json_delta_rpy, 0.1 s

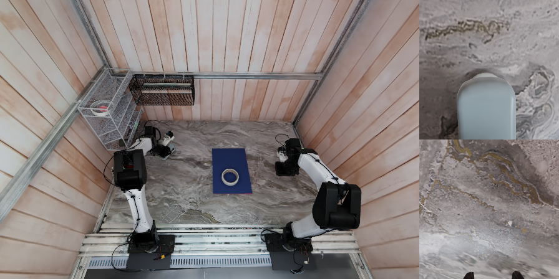R 302 -328 84, 17 0 -99, 0 -100 0, 29. L 484 300 28, 37 -31 -87, -57 -82 5, 27. Camera -115 51 892, 63 -1 -78, -1 -100 0

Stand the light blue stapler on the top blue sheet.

{"right": {"grip": 0.33}, "left": {"position": {"x": 0.1, "y": 0.1, "z": 1.0}, "rotation": {"roll": 0.2, "pitch": -0.1, "yaw": 0.0}, "grip": 0.00}}
